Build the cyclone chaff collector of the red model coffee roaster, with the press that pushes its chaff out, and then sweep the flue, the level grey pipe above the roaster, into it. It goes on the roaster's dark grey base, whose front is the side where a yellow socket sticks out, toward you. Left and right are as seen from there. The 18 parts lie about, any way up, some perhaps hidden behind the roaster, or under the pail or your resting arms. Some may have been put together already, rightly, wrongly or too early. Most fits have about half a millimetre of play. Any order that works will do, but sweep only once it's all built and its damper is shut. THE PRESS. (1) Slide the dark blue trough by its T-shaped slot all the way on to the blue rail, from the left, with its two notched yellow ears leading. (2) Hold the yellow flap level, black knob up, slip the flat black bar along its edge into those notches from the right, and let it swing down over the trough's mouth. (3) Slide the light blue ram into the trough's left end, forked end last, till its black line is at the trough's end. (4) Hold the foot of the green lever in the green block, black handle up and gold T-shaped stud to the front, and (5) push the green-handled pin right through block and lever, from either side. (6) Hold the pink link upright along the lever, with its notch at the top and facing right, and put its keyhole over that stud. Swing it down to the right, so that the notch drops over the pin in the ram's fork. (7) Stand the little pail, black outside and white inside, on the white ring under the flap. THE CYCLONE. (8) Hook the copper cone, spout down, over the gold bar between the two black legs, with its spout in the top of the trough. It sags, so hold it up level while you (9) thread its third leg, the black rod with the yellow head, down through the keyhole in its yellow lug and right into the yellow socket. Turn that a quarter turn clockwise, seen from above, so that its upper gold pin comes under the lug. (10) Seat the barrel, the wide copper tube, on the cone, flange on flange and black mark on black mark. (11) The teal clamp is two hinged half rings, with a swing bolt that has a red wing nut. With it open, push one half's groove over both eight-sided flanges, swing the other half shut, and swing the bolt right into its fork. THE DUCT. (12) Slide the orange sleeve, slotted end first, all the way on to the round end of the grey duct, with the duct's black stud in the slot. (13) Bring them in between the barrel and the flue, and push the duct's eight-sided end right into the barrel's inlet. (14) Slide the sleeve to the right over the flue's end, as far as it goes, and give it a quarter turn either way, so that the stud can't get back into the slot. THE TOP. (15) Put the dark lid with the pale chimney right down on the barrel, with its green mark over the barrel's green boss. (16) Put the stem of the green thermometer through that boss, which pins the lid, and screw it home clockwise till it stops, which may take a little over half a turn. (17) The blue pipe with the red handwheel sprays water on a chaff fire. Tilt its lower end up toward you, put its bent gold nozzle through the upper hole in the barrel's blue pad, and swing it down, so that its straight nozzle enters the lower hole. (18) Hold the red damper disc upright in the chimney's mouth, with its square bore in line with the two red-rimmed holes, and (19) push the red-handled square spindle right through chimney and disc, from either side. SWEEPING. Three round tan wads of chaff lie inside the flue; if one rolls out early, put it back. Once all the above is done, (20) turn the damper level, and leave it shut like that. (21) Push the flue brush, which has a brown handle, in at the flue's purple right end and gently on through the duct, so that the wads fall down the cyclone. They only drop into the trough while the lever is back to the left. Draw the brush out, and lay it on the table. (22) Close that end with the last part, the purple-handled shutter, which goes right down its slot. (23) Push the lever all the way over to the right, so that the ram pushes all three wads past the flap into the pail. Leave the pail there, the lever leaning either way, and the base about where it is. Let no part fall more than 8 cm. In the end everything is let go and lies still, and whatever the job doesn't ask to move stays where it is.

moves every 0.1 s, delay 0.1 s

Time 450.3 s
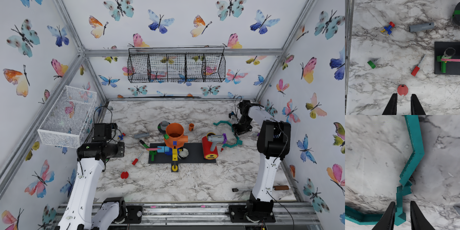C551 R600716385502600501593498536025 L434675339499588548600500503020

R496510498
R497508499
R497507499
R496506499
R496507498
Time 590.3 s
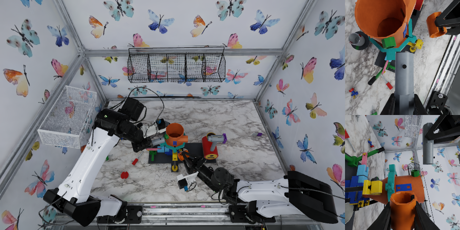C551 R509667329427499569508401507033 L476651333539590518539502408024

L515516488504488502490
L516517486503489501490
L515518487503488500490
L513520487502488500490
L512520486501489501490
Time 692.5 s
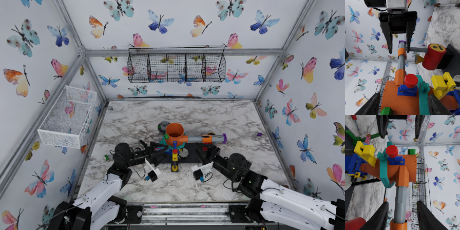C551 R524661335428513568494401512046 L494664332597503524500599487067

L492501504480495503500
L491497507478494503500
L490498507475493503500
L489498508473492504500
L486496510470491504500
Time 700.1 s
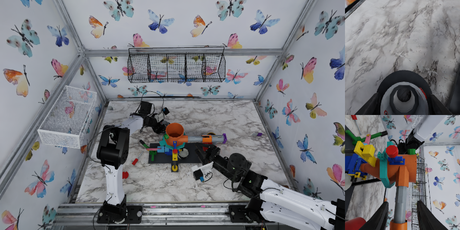C551 R525661335428513568494401512046 L487703396562571534548500412067

L500500500500500500473
L500500500500500500486
L500500500500500500489
L500500500500500500489
L500500500500500500489
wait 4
L499491495497500501490
L497483489494500501490
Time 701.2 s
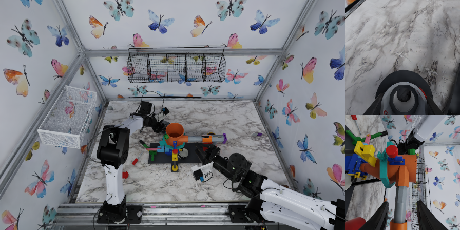C551 R525661335428513568494401512046 L487703396562571534548499412052

L495477491495498503490
L494474494497497505490
L493466494498491509490
L494456494498486513490
L495441490500480514490
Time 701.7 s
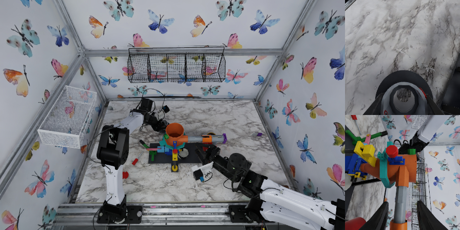C551 R525661335428513568494401512046 L486700395555578531553497415052

L495429488502476515490
L492422483504473513490
L488420481506471511490
L485422477507471508490
L482425474508471507490
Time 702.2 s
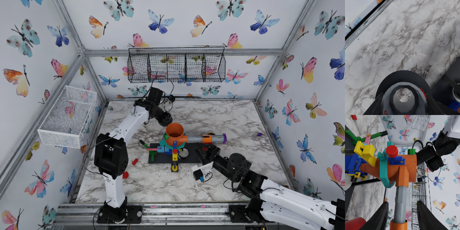C551 R525661335428513568494401512046 L490675392533582546571511430052

L484427469509474504490
L486428465510476502490
L489430459510480499490
L492430457510482496490
L496437456508487491490
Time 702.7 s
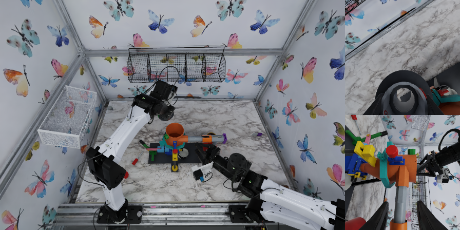C551 R525661335428513568494401512046 L492649381518577561585520451052

L500443456506491488490
L505463456501496488490
L511477457498500488490
L513488461495503490490
L512492465495503490490
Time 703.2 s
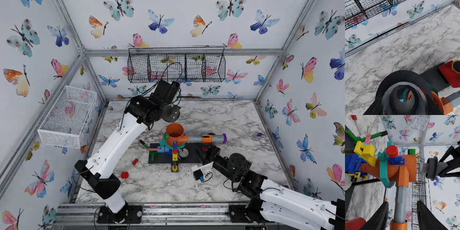C551 R525661335428513568494401512046 L498633366526572565588510454052

L510493467495503491490
L505490476498501492490
L502488485501500493490
L498492494503498495490
L497497498504498496490
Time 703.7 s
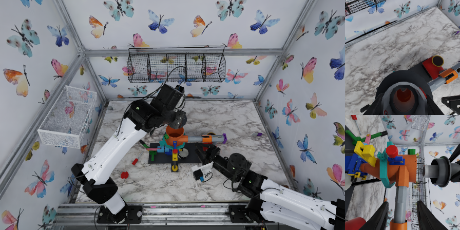C551 R525661335428513568494401512046 L504632357534572560587500451052

L497500500504499496490
L496499501505499496490
L496498501505499496490
L496497500505499496490
L496498500505499496490
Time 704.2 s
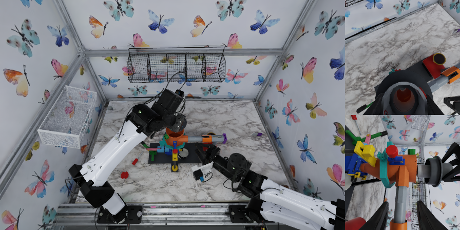C551 R525661335428513568494401512046 L504637357534573559587499451052

L495500500505498496490
L495501500504498497490
L495500499504499497490
L495496500505499497490
L495496499505499497490
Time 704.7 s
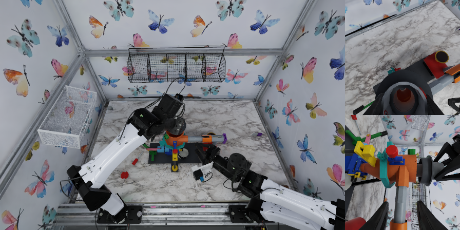C551 R525661335428513568494401512046 L504642356534574559587499451052

L495494500505499497490
L495496500504499497490
L495494500504499498490
L495496499504499498490
L494496499504499498490
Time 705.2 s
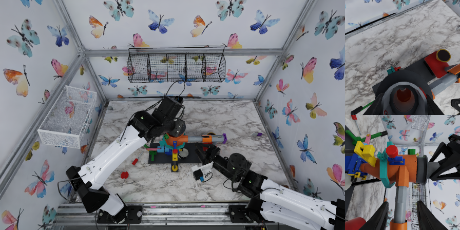C551 R525661335428513568494401512046 L504644356534574559587499451052

L494496498504499498490
L494496499503499499490
L494495499503499499490
L494495499
L494495499
L494495499
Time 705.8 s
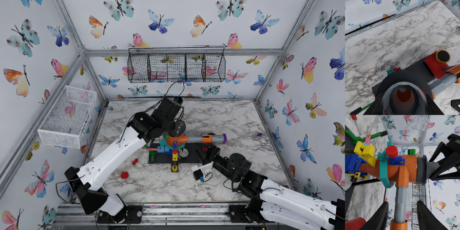C551 R525661335428513568494401512046 L504645356535572560587499451052

L494495499
L496495500
L498496501
L499497501
L500499501
